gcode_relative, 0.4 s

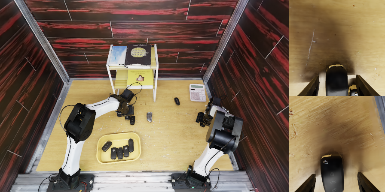R 333 -460 19, 20 -12 -97, -41 -91 3, 72. L 407 52 18, 26 -11 -96, 5 -99 12, 57. Camera -121 -53 891, 62 -1 -79, -1 -100 1

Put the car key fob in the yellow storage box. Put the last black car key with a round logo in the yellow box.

T1 G91 G1 X0.0 Y0.1 Z-0.2 A0.4 B-0.2 C0.1 S71.6
T2 G91 G1 X0.0 Y0.0 Z0.0 A0.0 B0.0 C0.0 S58.3
